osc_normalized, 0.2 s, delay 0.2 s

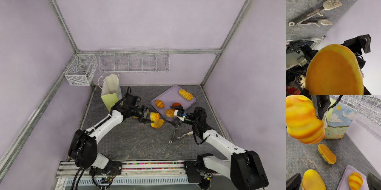R 283 -120 210, 45 88 -18, 85 -36 38, 97. L 249 -5 241, -7 -91 -40, 70 -33 63, 58. Camera -114 68 900, 64 -1 -77, -2 -100 0

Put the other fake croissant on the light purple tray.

[-0.043, 0.032, 0.049, 0.058, -0.127, 0.117, -1.00, 0.002, -0.004, 0.008, -0.009, -0.006, -0.004, 0.42]
